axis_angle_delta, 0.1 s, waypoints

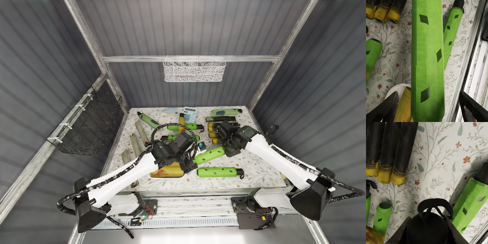R 256 -196 162, 28 -12 -95, -92 -32 -23, 40. L 182 11 199, 18 -52 -83, -94 -33 0, 75. Camera -53 57 795, 63 -1 -77, -2 -100 -1

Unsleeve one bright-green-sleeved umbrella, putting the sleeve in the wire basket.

right position: 0.0 0.0 0.0; rotation: 0.42 0.03 0.91 0.3; gripper: 0.0
left position: 1.0 -2.0 -3.0; rotation: -0.03 -0.53 0.85 0.4; gripper: 7.6
